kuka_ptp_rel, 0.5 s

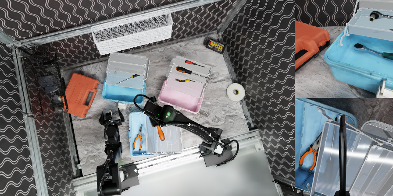R joints 49 120 127 -91 -7 45, 257 21 203, -3 16 -99, 7 -99 -16, 4. L joints -8 91 19 51 -6 -1, 381 271 91, 94 -2 -35, -3 -100 -3, 93. Camera 212 85 1246, 17 -4 -98, -26 -97 0

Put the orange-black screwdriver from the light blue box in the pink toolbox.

R: PTP_REL {A1 -6.59, A2 -3.83, A3 -3.85, A4 1.07, A5 2.80, A6 -19.07}
R: GRIP(0.0)
